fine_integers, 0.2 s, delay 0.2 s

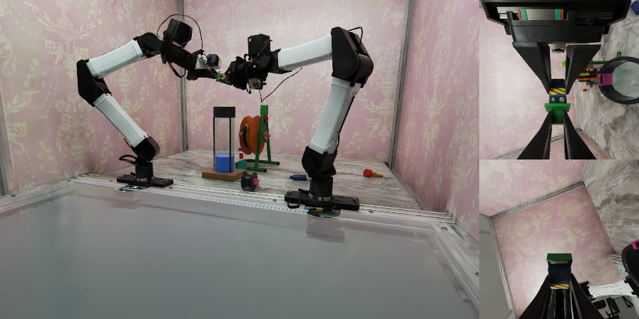R 205 71 378, 50 86 -11, -34 8 -94, 25. L 185 116 389, 81 -48 -33, -33 8 -94, 15. Camera -796 -343 273, 92 33 -19, 34 -94 0
20489,7085,37810,-15281,7028,-1438,2541,18518,11589,38888,-11912,18549,-13997,1507

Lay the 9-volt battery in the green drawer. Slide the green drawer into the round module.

21530,6349,36976,-15299,7389,-1500,0,18504,11553,38901,-11908,18562,-14022,0
